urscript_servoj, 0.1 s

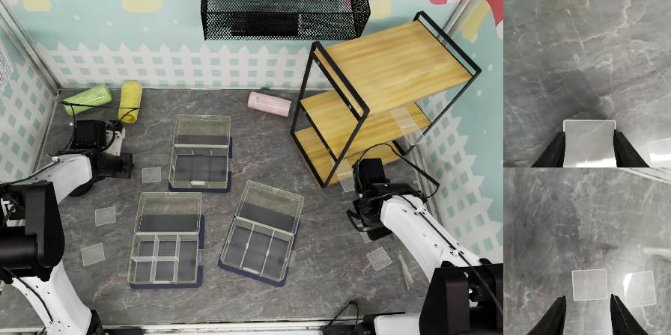R joints 3 87 52 -48 24 74, 268 -358 66, 13 -40 -91, -95 -30 0, 43. L joints 3 115 71 -18 5 9, 458 322 15, 46 -4 -89, -10 -100 -1, 47. Camera -5 -3 863, 47 -5 -88, -2 -100 4
servoj([0.0472, 1.5231, 0.8993, -0.8300, 0.4126, 1.2913]) # right
rq_move(138) # right
servoj([0.0503, 2.0112, 1.2318, -0.3067, 0.0840, 0.1490]) # left
rq_move(127) # left

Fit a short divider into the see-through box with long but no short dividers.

servoj([0.0904, 1.4806, 0.8624, -0.8240, 0.4058, 1.3090]) # right
rq_move(141) # right
servoj([0.0520, 1.9993, 1.2485, -0.3620, 0.0893, 0.1484]) # left
rq_move(142) # left
